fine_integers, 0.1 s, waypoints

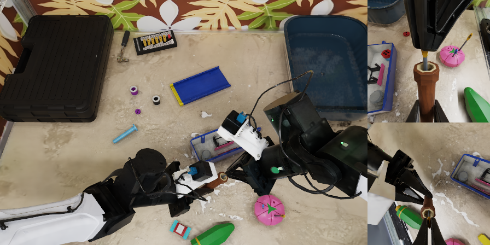R 202 -51 147, 4 63 -78, 77 -51 -38, 5. L 191 1 80, 23 -83 -50, -96 -26 0, 18. Camera 18 24 703, 47 5 -88, 3 -100 -4
20155,-5086,14652,-22768,-10527,-4252,467,19105,99,8039,18261,-13947,10520,1835

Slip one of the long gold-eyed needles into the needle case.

20194,-5026,14786,-22734,-10590,-4291,1710,19148,92,8071,18219,-13952,10526,484
